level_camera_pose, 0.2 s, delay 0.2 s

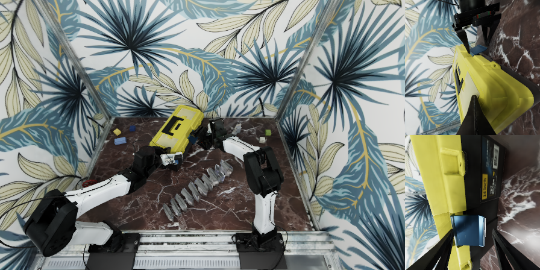R -34 758 584, -69 56 46, 51 82 -25, 67. L -158 706 480, 37 38 85, 15 88 -45, 0. Camera 894, 0 78 62, 100 0 0
R491690396431556546551582475067 L461676370537538585515588455000

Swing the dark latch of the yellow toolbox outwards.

R494685394430554547549584477068 L460679369536541584513587452000
